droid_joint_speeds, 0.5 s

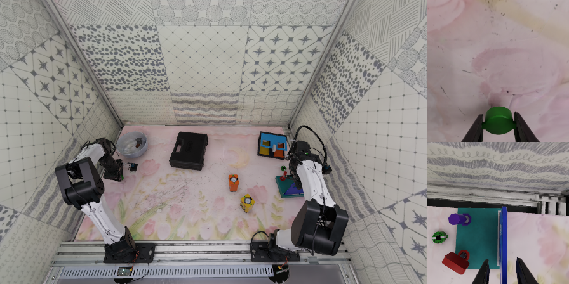R joints -16 81 65 -62 27 67, 245 -454 145, 3 -49 -87, -100 -7 0, 31. L joints 23 116 86 -62 -1 106, 339 448 36, -4 -1 -100, -99 -11 5, 35. Camera -106 -40 878, 63 -1 -78, -1 -100 1

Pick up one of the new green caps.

[0.11, 0.00, 0.30, -0.35, 0.00, 0.10, 0.65, 0.00, 0.01, 0.01, -0.01, 0.00, 0.00, 0.74]
